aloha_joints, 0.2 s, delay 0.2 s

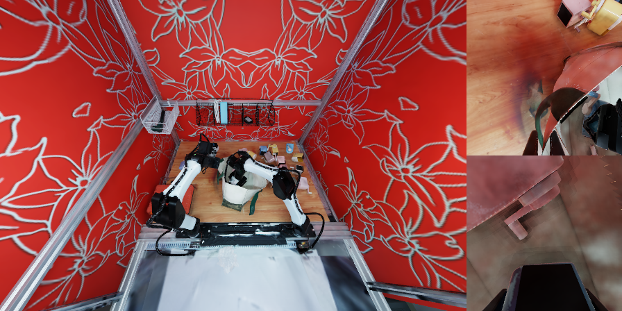R joints 48 130 111 -68 -10 -91, 279 54 55, -9 17 -98, 65 76 7, 62. L joints -14 82 74 -46 8 -1, 354 181 198, 51 -29 -81, -32 -94 14, 10. Camera -149 80 879, 64 -1 -77, -1 -100 1
[-0.241, 1.436, 1.290, -0.810, 0.144, -0.011, 0.11, 0.840, 2.267, 1.938, -1.185, -0.180, -1.593, 0.68]

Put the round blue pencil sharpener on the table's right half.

[-0.241, 1.436, 1.290, -0.810, 0.144, -0.011, 0.00, 0.816, 1.863, 1.846, -1.287, -0.181, -0.998, 0.23]
